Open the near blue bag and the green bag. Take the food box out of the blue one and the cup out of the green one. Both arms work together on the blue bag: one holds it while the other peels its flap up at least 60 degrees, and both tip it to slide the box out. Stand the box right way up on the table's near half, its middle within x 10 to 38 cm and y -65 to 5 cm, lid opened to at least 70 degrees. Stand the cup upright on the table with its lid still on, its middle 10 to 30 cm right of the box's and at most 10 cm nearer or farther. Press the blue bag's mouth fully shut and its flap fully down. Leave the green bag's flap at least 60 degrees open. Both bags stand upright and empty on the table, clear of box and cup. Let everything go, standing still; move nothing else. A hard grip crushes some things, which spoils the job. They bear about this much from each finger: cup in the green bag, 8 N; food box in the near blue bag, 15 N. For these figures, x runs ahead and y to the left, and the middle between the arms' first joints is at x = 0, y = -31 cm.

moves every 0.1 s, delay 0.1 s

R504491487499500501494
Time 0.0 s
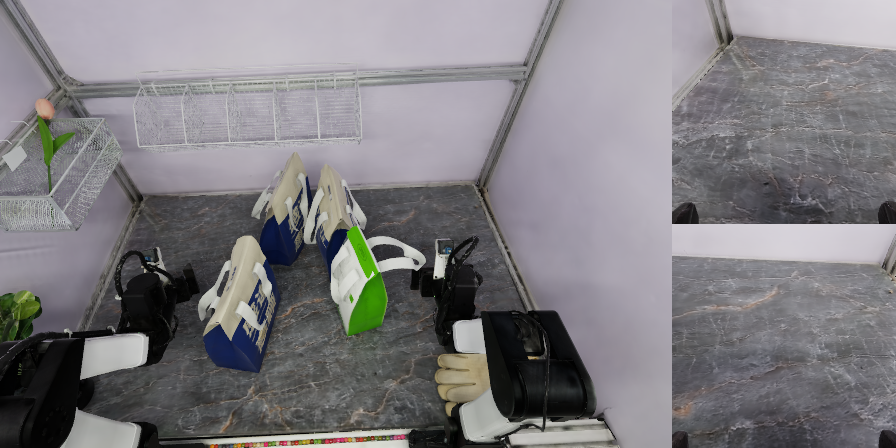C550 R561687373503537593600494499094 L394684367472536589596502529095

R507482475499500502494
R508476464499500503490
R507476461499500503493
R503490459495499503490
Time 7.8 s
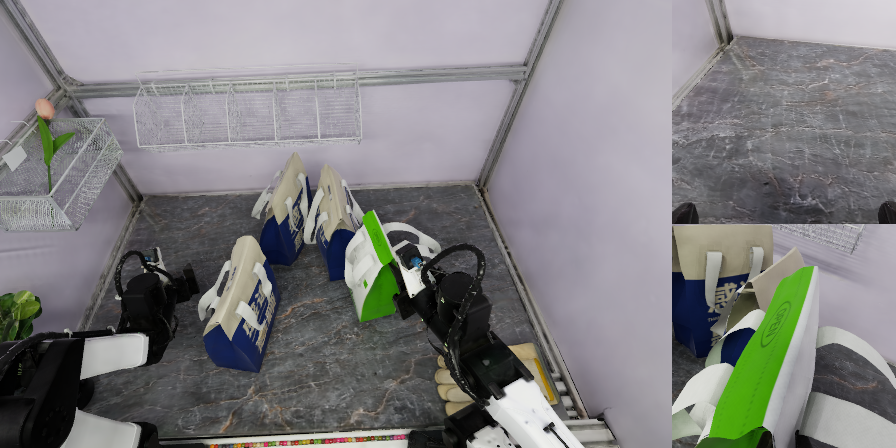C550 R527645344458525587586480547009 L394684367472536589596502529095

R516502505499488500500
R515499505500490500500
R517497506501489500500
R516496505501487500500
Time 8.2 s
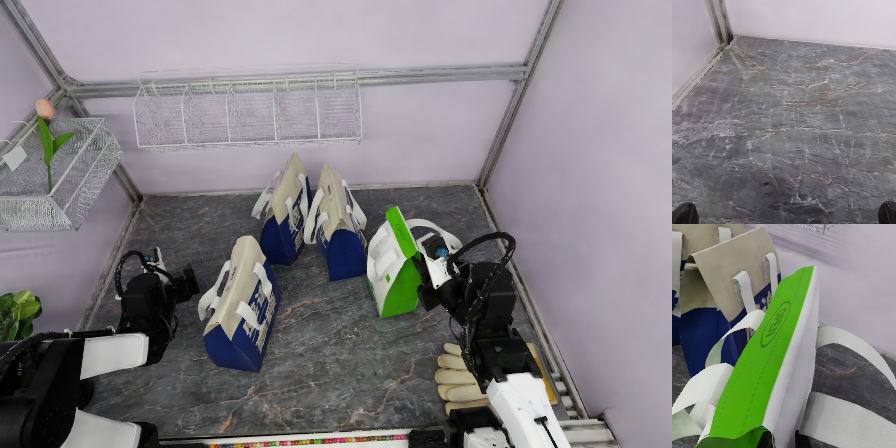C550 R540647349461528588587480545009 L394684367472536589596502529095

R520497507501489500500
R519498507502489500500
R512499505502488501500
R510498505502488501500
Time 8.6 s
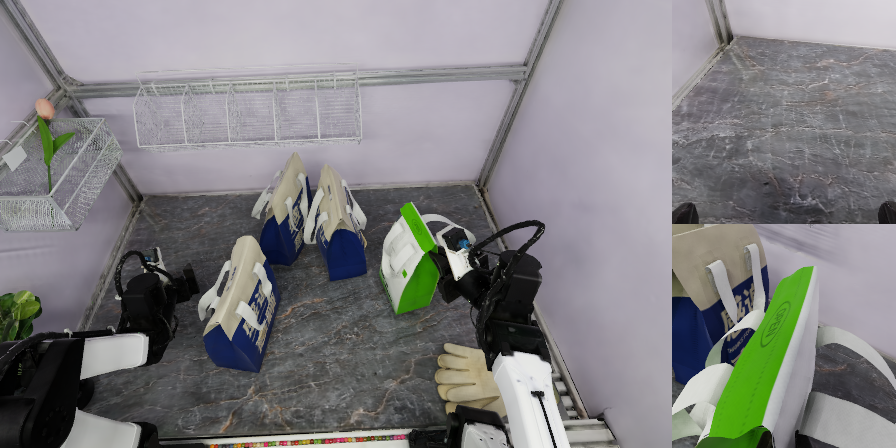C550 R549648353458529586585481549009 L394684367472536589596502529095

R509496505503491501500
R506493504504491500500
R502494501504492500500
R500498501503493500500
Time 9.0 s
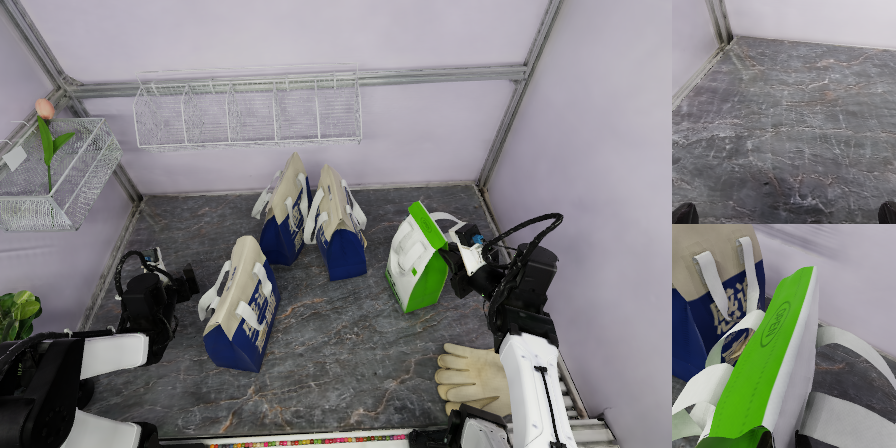C550 R555649356453530583583482553009 L394684367472536589596502529095

R497502499502494501500
R497505500502495501500
R499507499501496501500
R499511499501497501500
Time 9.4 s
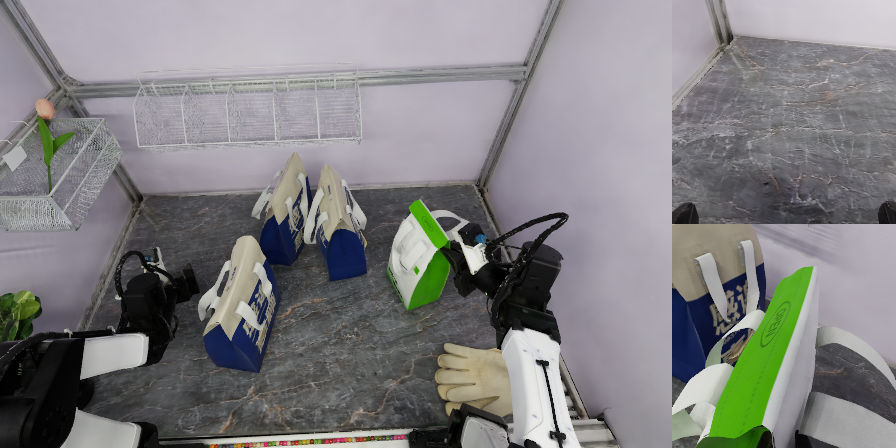C550 R556649357451528583581480555009 L394684367472536589596502529095

R499514498499497502500
R497514498499497502500
R497512498498497502500
R496510497498497502500
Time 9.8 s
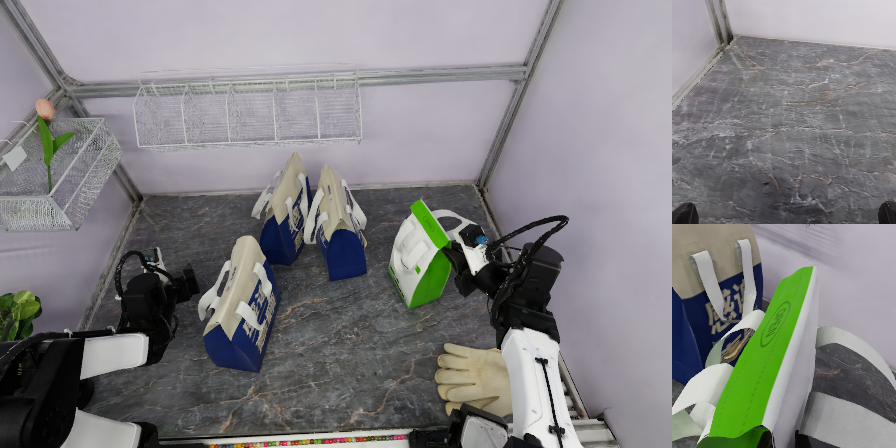C550 R556650357451527583581479554009 L394684367472536589596502529095

R496510497498497503500
R496510497498497503500
R496510496498497503500
R497509497498497502500
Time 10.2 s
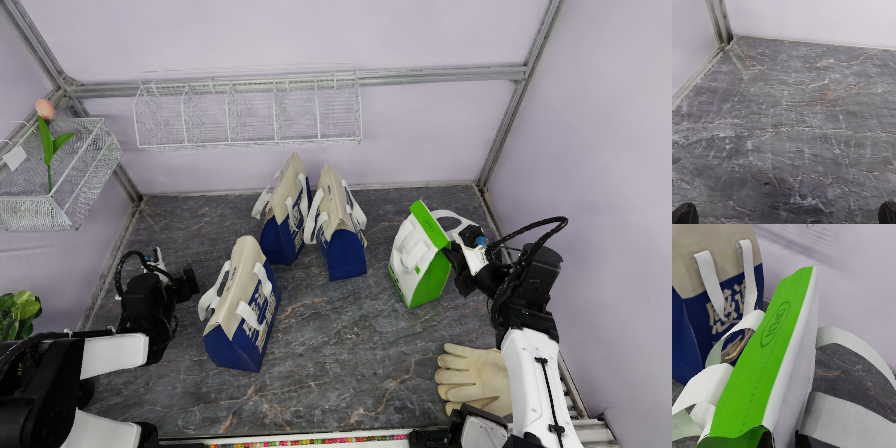C550 R556650357451527583581479555009 L394684367472536589596502529095

R498505498
R498503499
R499503499
R499503499
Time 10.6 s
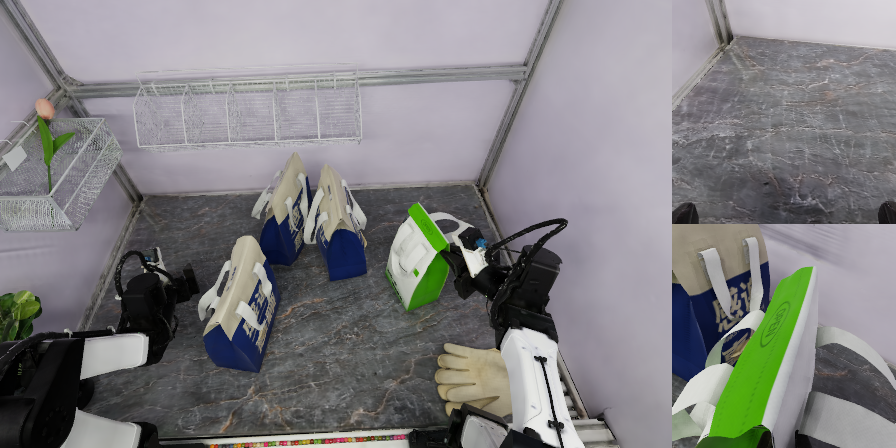C550 R556651357449527582580480557009 L394684367472536589596502529095

R500503499
R500503499
R500503499
R500503499
R500503499
R500503499
R500503499
R500503499
R500502499499501501517
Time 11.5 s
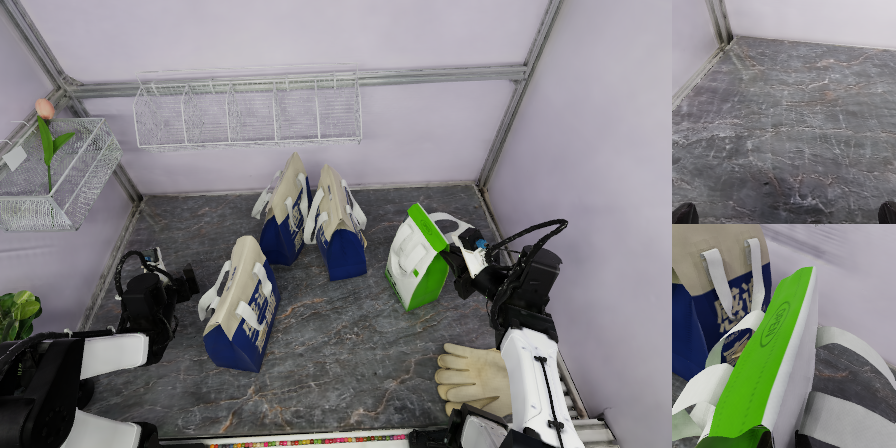C550 R556651356448526581580480557009 L394684367472536589596502529095

R500502499499500501517
R500501500499500500511
R501496501
R501495502
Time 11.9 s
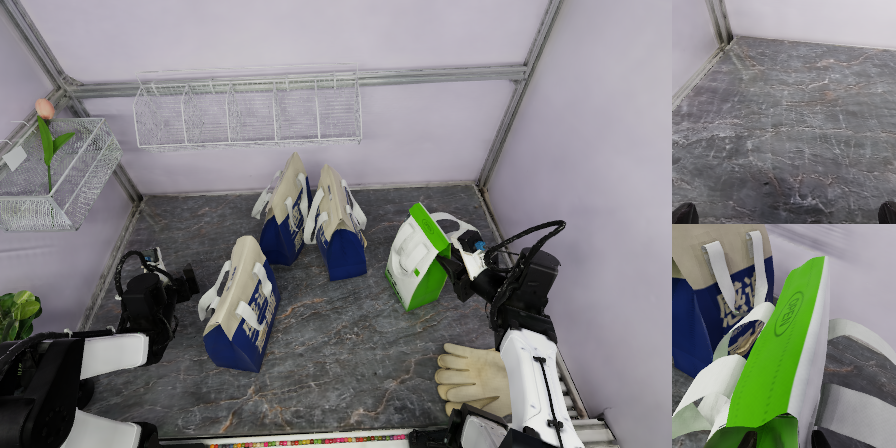C550 R555653356448528581580482558026 L394684367472536589596502529095

R501494502
R507492491
R512491480
R515490470
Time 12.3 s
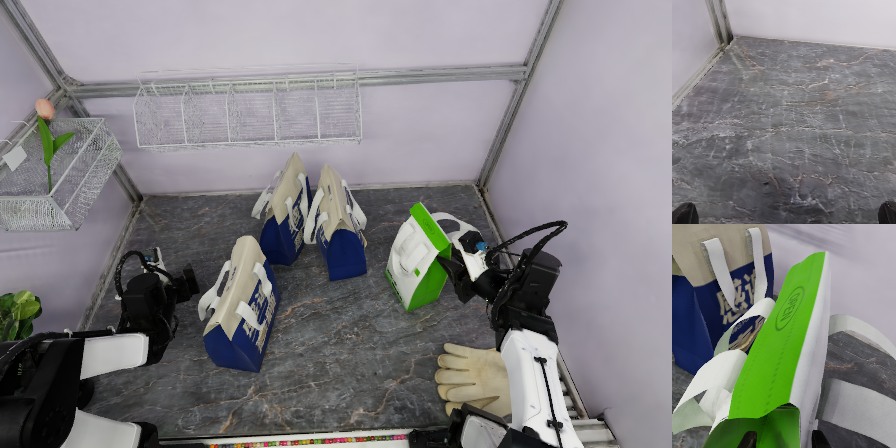C550 R557654355449529581581483557026 L394684367472536589596502529095

R511490465502498499500
R490493466501498500500
R470497469499499500500
R464499475498499501500
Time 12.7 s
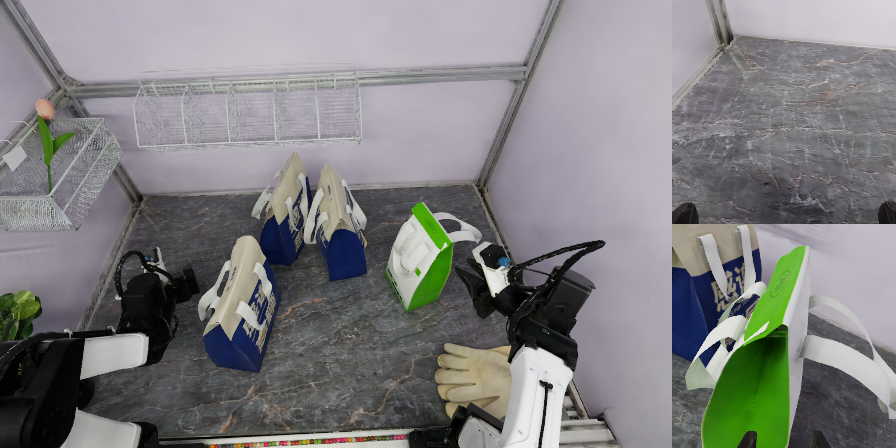C550 R562650345453527584582479553026 L394684367472536589596502529095

R467509478495505504500
R473517480492510507500
R483519486491511507500
R490517495490513507500
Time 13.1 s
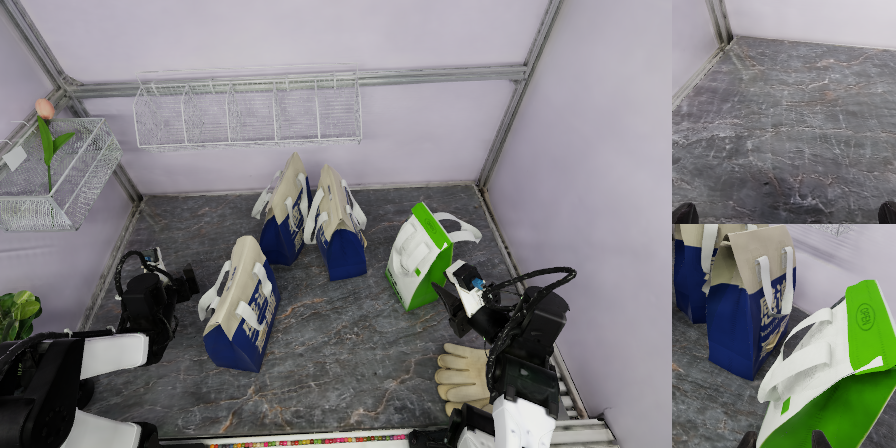C550 R547649335450525583580477555026 L394684367472536589596502529095

R494518504487515508500
R485519505487513507500
R484514506489512505500
R485509507493513503500
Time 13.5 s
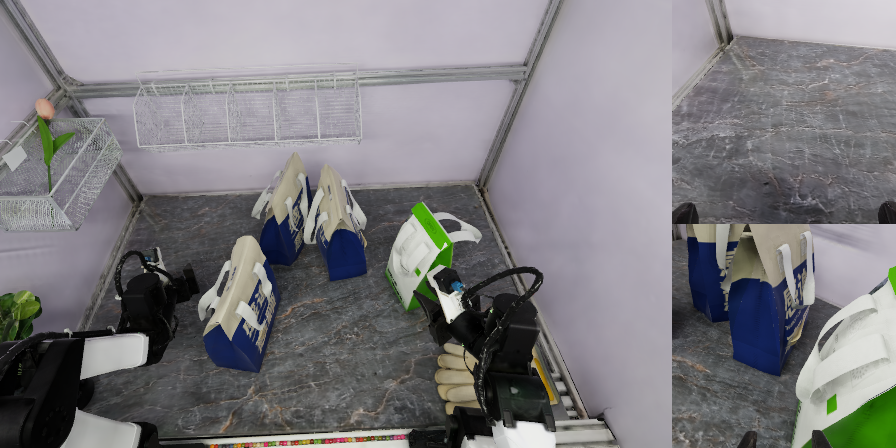C550 R540652334451530582583486554026 L394684367472536589596502529095

R486506507495513502500
R483501505498512502500
R483498505501512503500
R482493503503512504500
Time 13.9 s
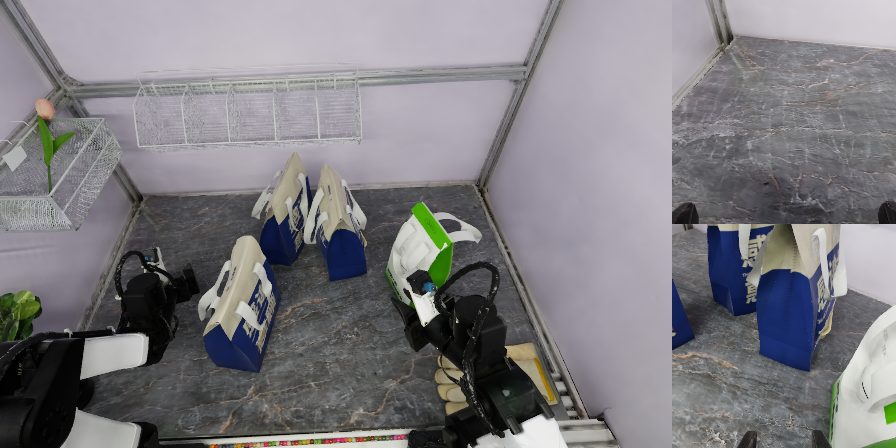C550 R528655331450537578582492556026 L394684367472536589596502529095

R482490501505513505500
R482490497504513506500
R482490495504514508500
R486491494503517510500
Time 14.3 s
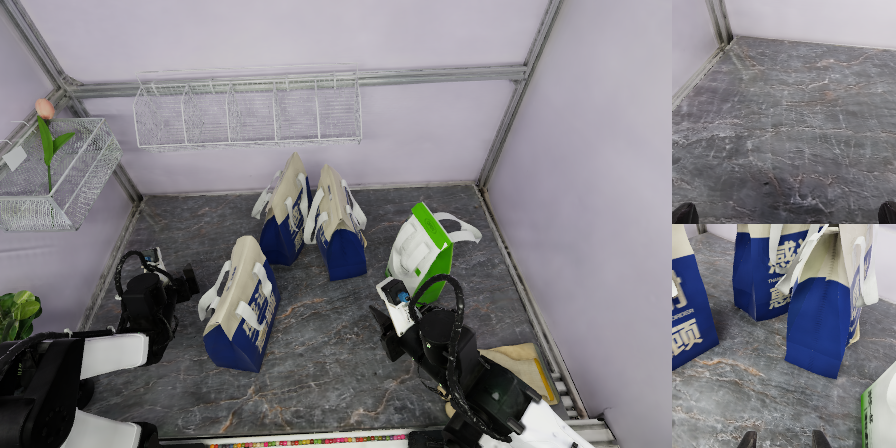C550 R517655327449536578582493557026 L394684367472536589596502529095

R488491493502519512500
R484489496502521510500
R478486498502522508500
R485481504503521508500
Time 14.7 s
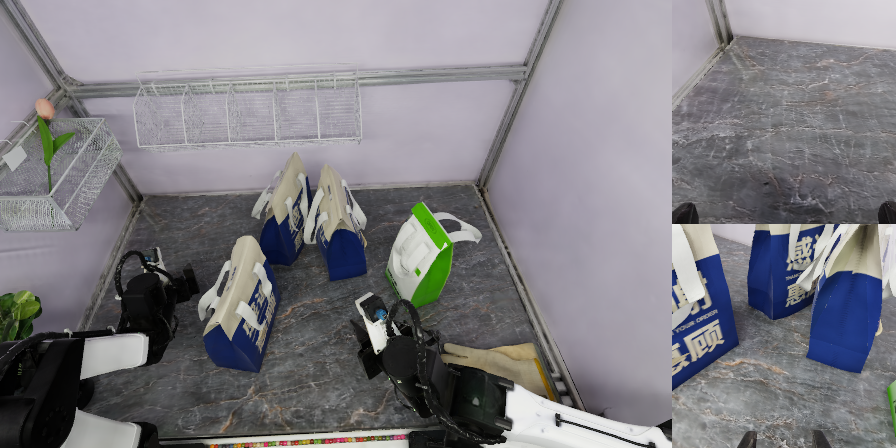C550 R508657320453538580585495553026 L394684367472536589596502529095

R482476504505519509500
R479476502505518509500
R476476499505515508500
R471482496505513506500
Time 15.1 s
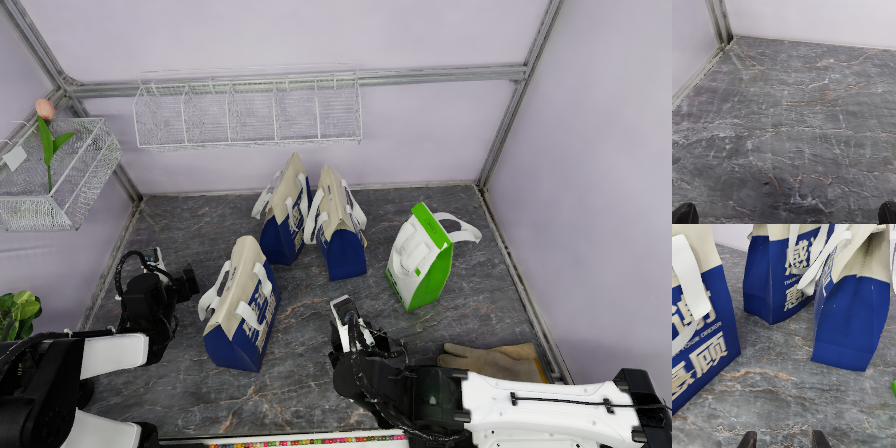C550 R498655319462537585590495542026 L394684367472536589596502529095

R472489496506512505500
R471487494506511506500
R468487495506511508500
R466488495505512509500
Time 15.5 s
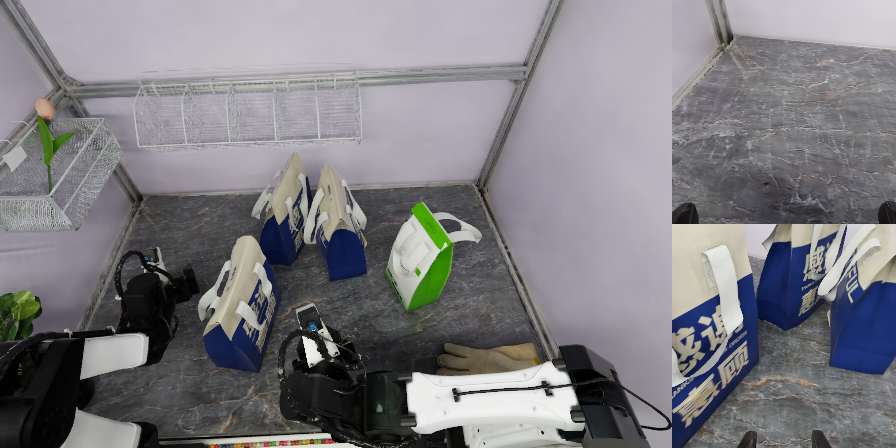C550 R486655316468536587593493537026 L394684367472536589596502529095

R465489494504512510500
R477490496504510508500
R479493496504509507500
R476495496504510507500
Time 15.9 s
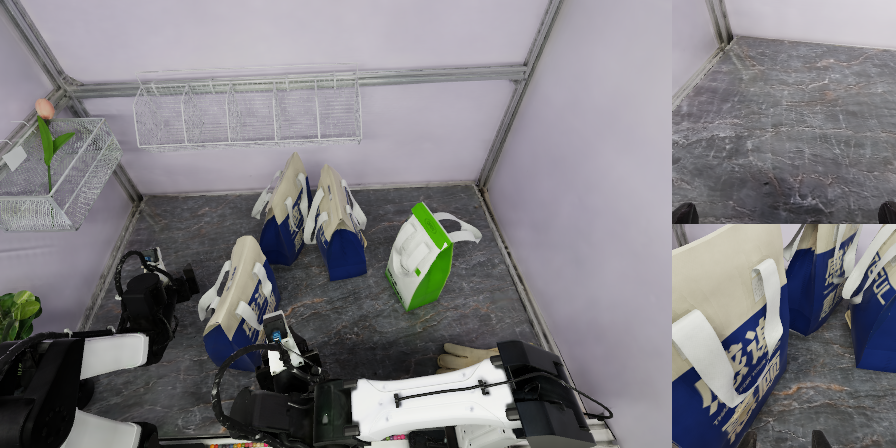C550 R473655313471535589595498531026 L394684367472536589596502529095

R466496493504510507500
R464500491504510505500
R468501491505510503500
R479499493505509501500
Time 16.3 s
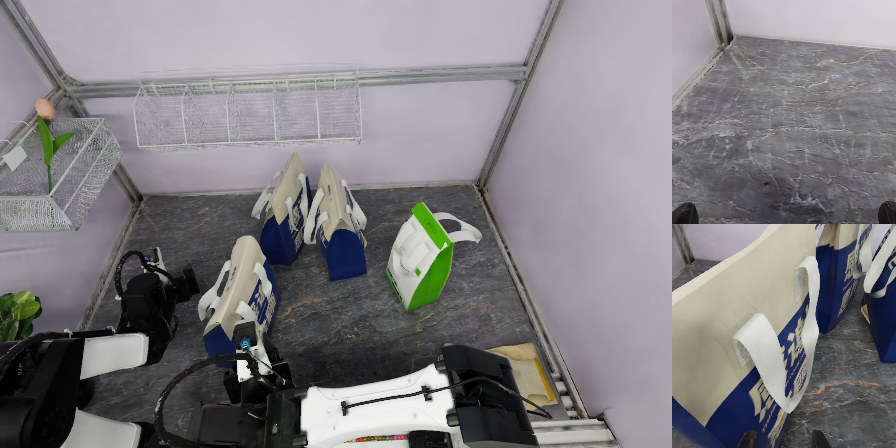C550 R460656311475534591597503525026 L394684367472536589596502529095

R484498494506509500500
R489496494506509498500
R488495495506508498500
R492495495507507497500
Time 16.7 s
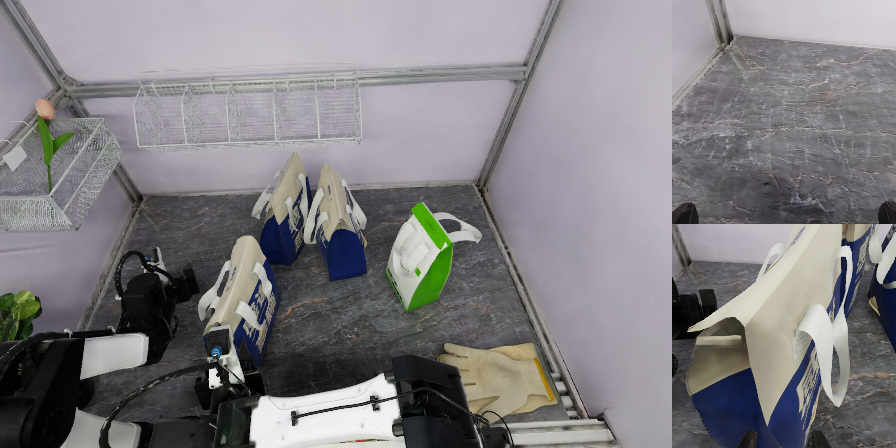C550 R451657309481535592598504519026 L394684367472536589596502529095

R497494496507506496500
R498492496507506496500
R500492497507505496500
R500489497508505495500
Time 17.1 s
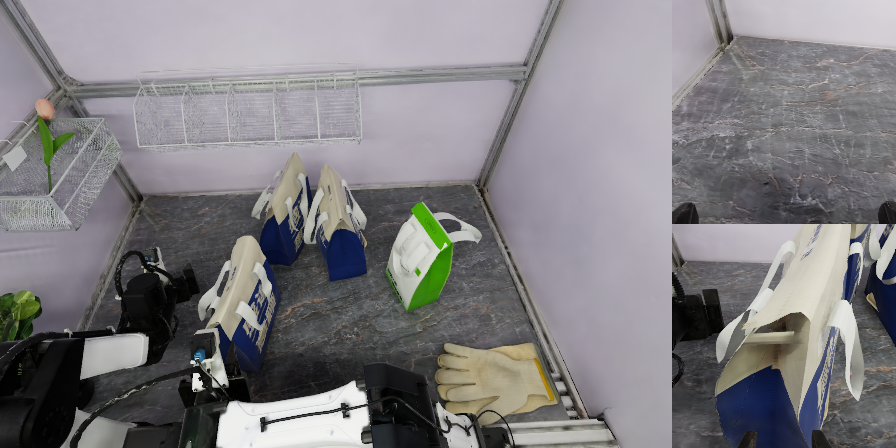C550 R447657307486536592599504513026 L394684367472536589596502529095

R500487497508505494500
R501488497508504495500
R505491497508502495500
R507494498508501495500
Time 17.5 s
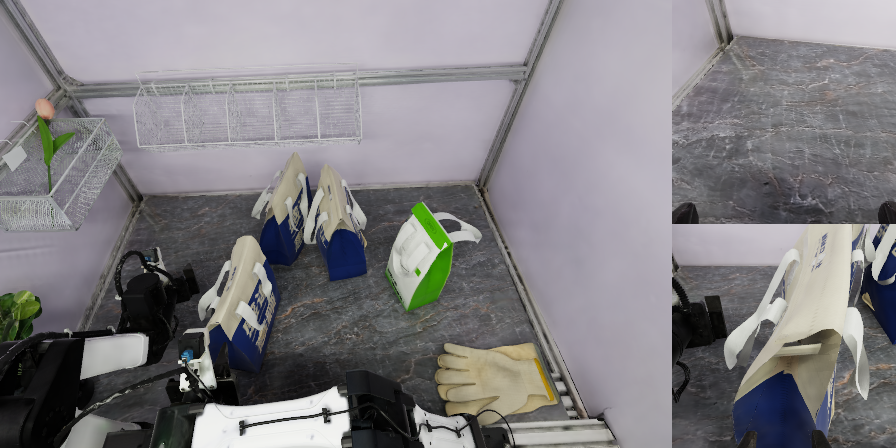C550 R445655307490536593600503509026 L394684367472536589596502529095

R504494499508500496500
R502494499508500497500
R501493499508500497500
R500495499507500498500
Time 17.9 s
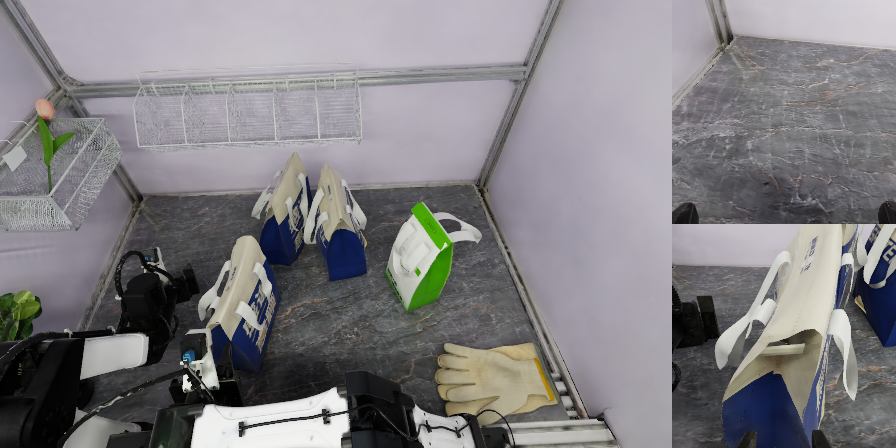C550 R447655307492534594600501508026 L394684367472536589596502529095

R500496499505500499500
R500497500503500500500
R500497501
hold
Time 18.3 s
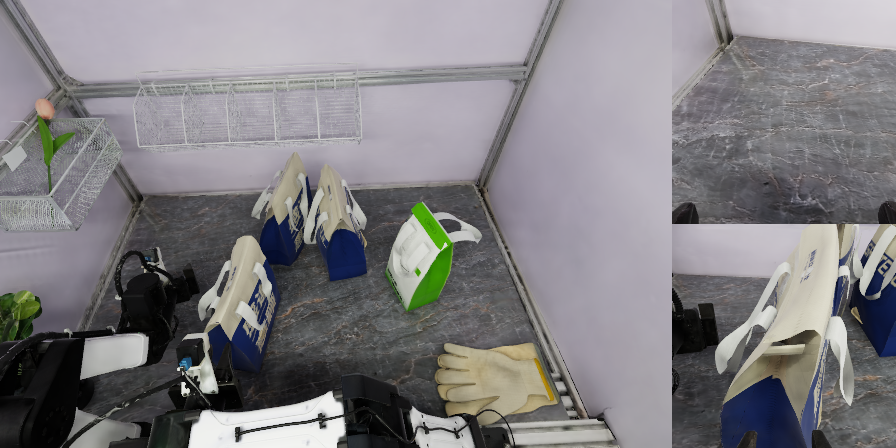C550 R447654306492530595600499508026 L394684367472536589596502529095

hold
hold
hold
R502502509499500500506
R504503516499500500506
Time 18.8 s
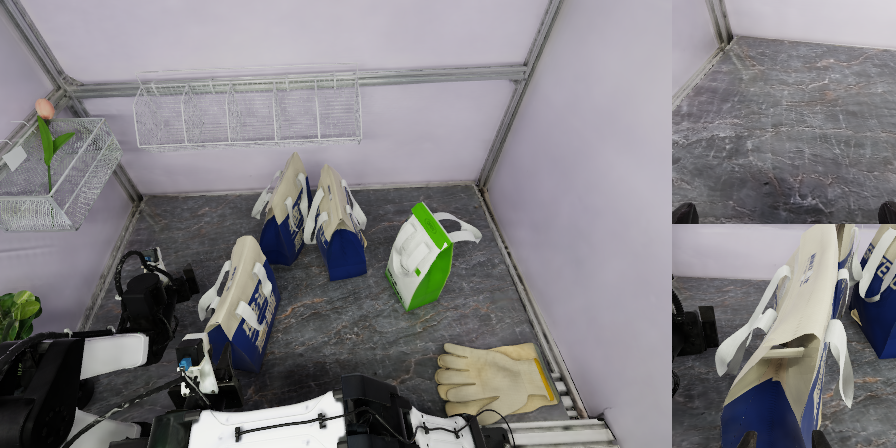C550 R446654306492529595600499509027 L394684367472536589596502529095

R506504520
R506495518
R505488516499500505500
R504488513499499505500
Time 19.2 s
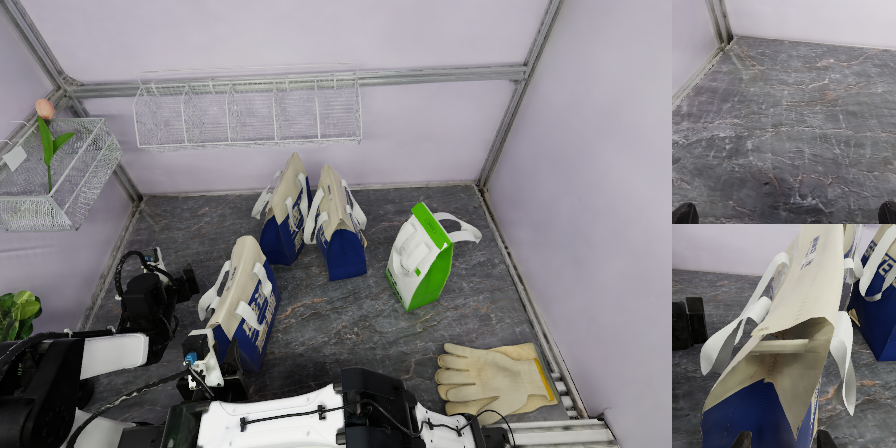C550 R447658311493529596600495508031 L394684367472536589596502529095

R505491512499499503500
R505492513499499503500
R504492513498500503500
R505492513498500504500
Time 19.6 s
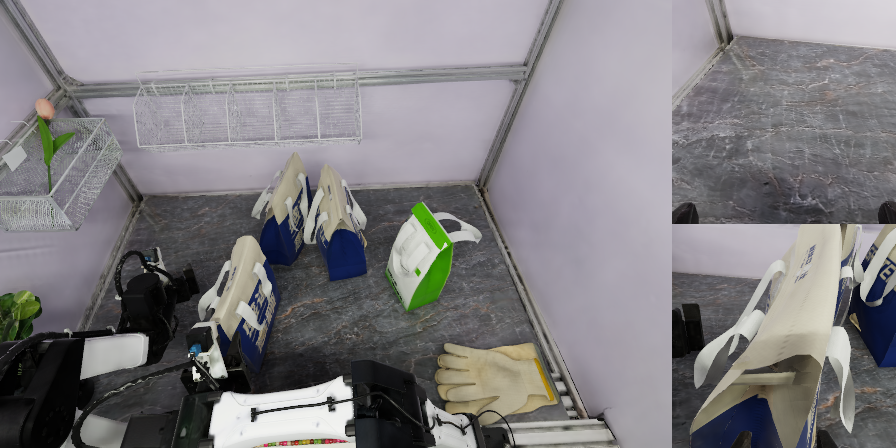C550 R448658313493528596599495509031 L394684367472536589596502529095

R504492512498500504500
R505492509498499504495
R503492506498499504495
R503492504498499504494
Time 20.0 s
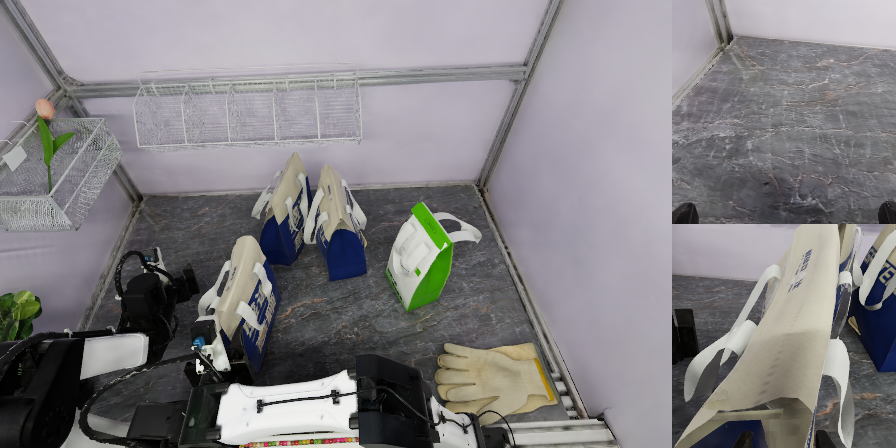C550 R449658316493528596599495509028 L394684367472536589596502529095

R502492503498499503494
R504492503497500503494
R504492503497500503494
R504493503497500503494
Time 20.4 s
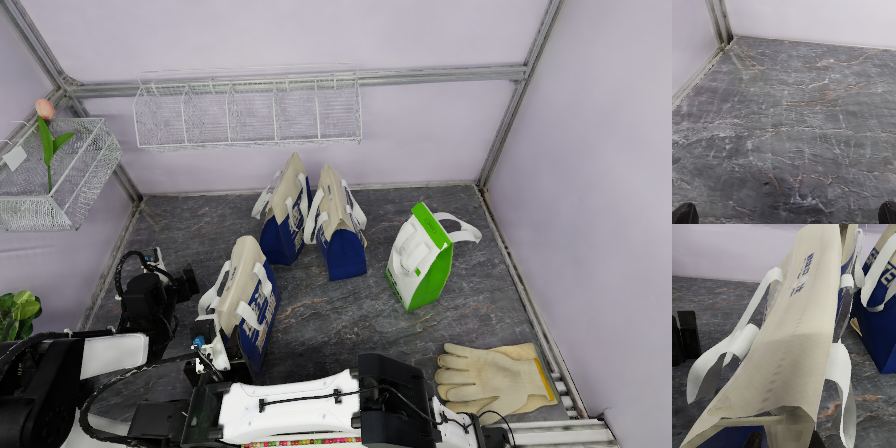C550 R449657316492528596599496509020 L394684367472536589596502529095

R503497502498500502494
R501501500499499500494
R499504499499499499495
R499504499499500499495
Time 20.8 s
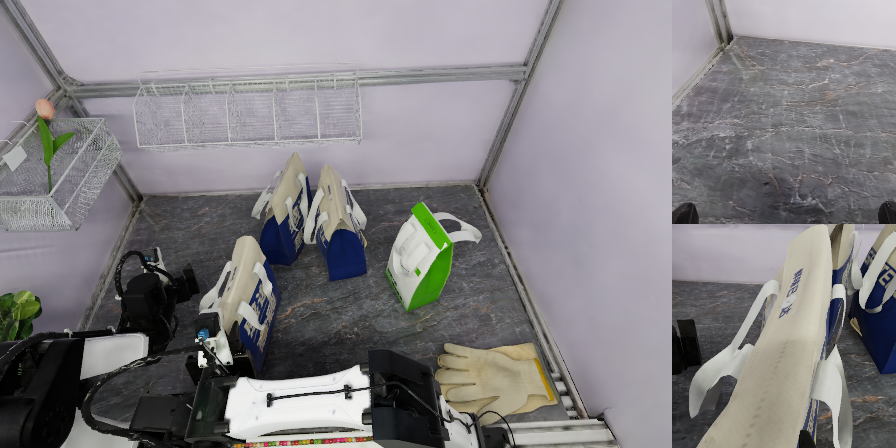C550 R450655317491529595600499509012 L394684367472536589596502529095

R499504499499500499495
R499504499499500499495
R499503499499500499495
R499503499499500499507
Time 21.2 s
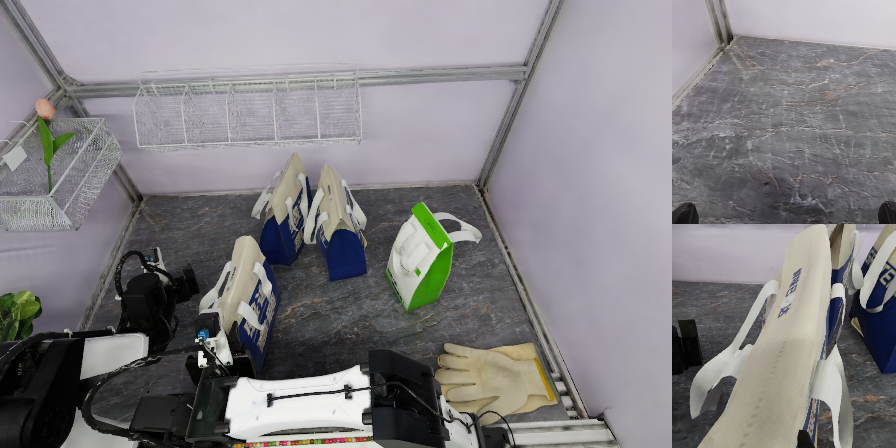C550 R450655317491529595600500509011 L394684367472536589596502529095

R498503499
R498503500
R498503500
R498504500
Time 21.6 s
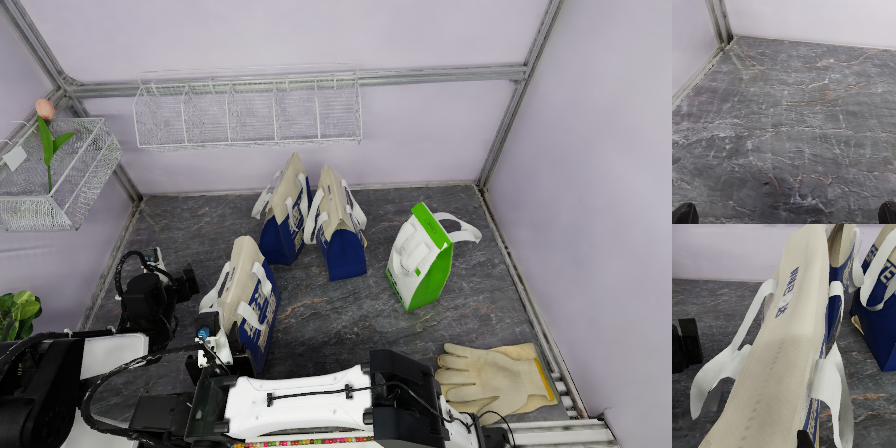C550 R450655317491530595600500509011 L394684367472536589596502529095

R499504500
R499504500
R499503500
R499503500
R500504500
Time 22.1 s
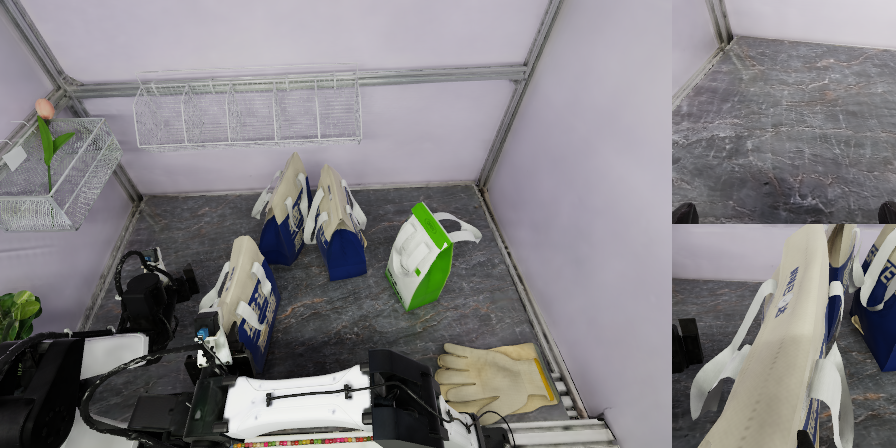C550 R449655317491530595600500509011 L394684367472536589596502529095

R500504500
R500504500
R501504500
R504493502 L508490501501506495495
